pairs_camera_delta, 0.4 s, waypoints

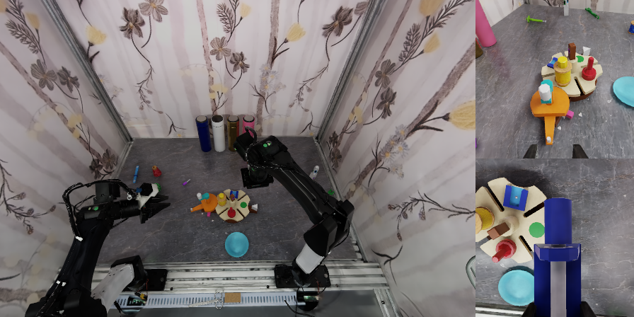R 62 98 748, -2 49 87, 99 -13 9, 29. L -264 157 735, 82 -7 56, 42 74 -53, 25. Camera 877, 0 -64 -77

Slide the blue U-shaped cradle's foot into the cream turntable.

R: position x=-32 y=-20 z=+37 rotation rx=+0.4 ry=-19.0 rz=-15.2 grip=-29 | L: position x=+0 y=+0 z=+0 rotation rx=-0.1 ry=+0.0 rz=-0.1 grip=+1
